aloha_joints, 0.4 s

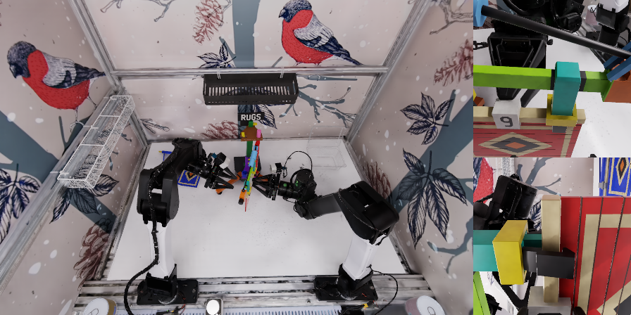R joints 25 107 39 65 -48 89, 340 -11 175, 29 96 -1, -1 -1 -100, 25. L joints -10 121 101 -93 72 111, 323 80 206, -29 -91 -30, -96 29 6, 38. Camera -126 65 876, 65 -1 -76, -2 -100 -1
[-0.181, 2.109, 1.758, -1.617, 1.258, 1.933, 0.42, 0.433, 1.862, 0.689, 1.132, -0.834, 1.546, 0.28]

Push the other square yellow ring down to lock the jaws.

[-0.199, 2.073, 1.754, -1.184, 1.281, 1.489, 0.43, 0.433, 1.862, 0.689, 1.132, -0.834, 1.546, 0.00]
